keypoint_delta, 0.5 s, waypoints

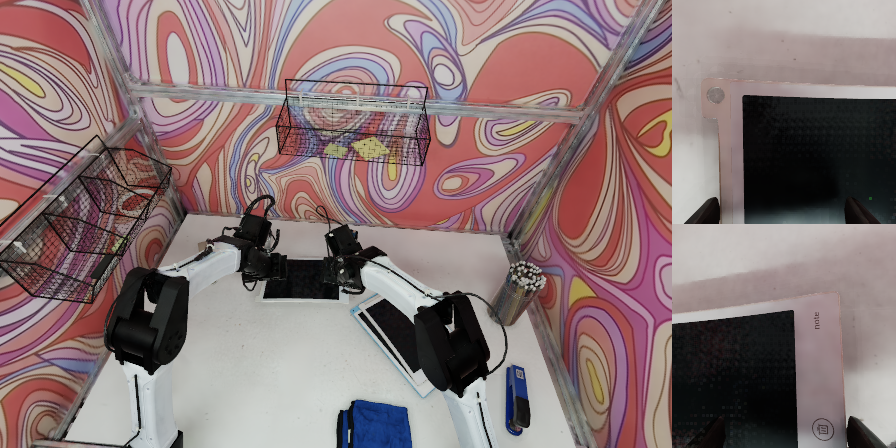R 21 775 557, -18 85 50, 97 24 -7, 69. L -162 786 570, 21 89 39, 98 -22 -3, 67. Camera 856, 1 71 70, 100 -2 0

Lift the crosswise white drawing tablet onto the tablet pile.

R548458444504471534478500502 L608476474539480458564492515
